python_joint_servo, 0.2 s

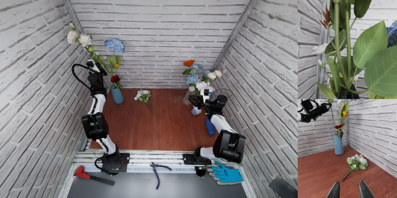R joints -17 79 49 33 -81 4, 353 -243 310, 46 89 0, 89 -46 -2, 22. L joints 15 101 88 37 2 -7, 530 438 475, 90 20 40, 17 -98 11, 4. Camera -131 64 894, 63 0 -78, 1 -100 1
right.servo_j([-0.304, 1.375, 0.860, 0.572, -1.406, 0.063])
right.gripper.move(0.022)
left.servo_j([0.264, 1.765, 1.534, 0.644, 0.037, -0.123])
left.gripper.move(0.004)

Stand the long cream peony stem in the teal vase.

left.servo_j([0.254, 1.826, 1.468, 0.700, 0.044, -0.125])
left.gripper.move(0.000)
